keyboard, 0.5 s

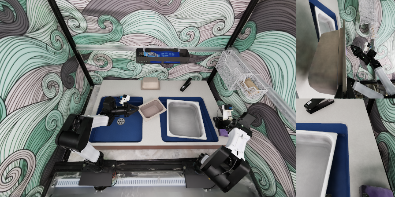R 470 682 396, 1 65 76, 100 -2 0, 41. L -58 664 454, 97 10 20, 13 -99 -11, 3. Camera 857, 2 77 63, 100 -2 0

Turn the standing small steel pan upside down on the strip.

R> a34 f21 w41 k20 q1 j6 L> f18 s1 i34 e3 j9 x3
